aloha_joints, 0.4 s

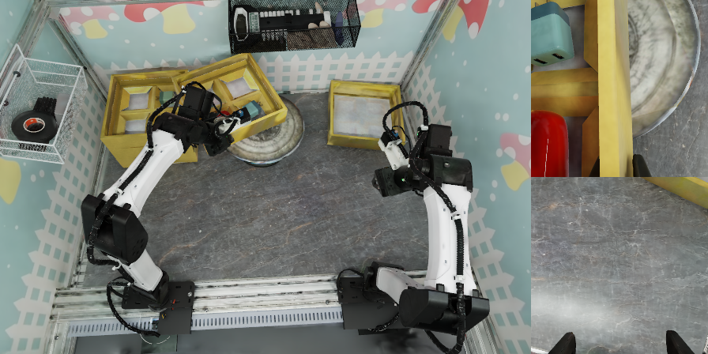R joints -11 66 74 -75 -11 -25, 241 -319 239, 40 11 -91, 27 -96 0, 57. L joints -24 99 92 -49 12 43, 397 98 217, 42 -40 -81, -88 -41 -25, 14. Camera -121 2 979, 45 -1 -89, -2 -100 0
[-0.413, 1.728, 1.608, -0.856, 0.207, 0.753, 0.16, -0.186, 1.151, 1.287, -1.315, -0.188, -0.440, 0.62]

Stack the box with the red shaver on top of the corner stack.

[-0.419, 1.725, 1.699, -0.906, -0.046, 0.443, 0.14, -0.186, 1.151, 1.287, -1.315, -0.188, -0.440, 0.61]
